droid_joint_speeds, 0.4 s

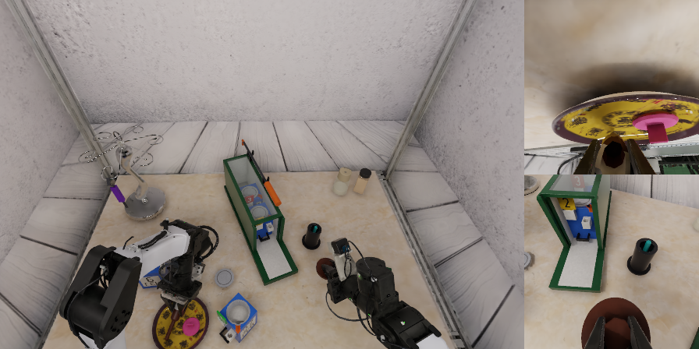R joints 23 42 29 -20 0 0, 257 -199 162, 77 32 -54, 38 -92 0, 20. L joints -24 109 70 -79 1 -2, 202 211 43, -43 17 -89, -38 -93 1, 23. Camera -75 5 863, 69 -4 -72, -4 -100 2

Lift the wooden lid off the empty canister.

[0.00, 0.00, 0.00, 0.00, 0.00, 0.00, 1.00, 0.00, 0.00, 0.00, -0.01, 0.00, 0.01, 0.59]
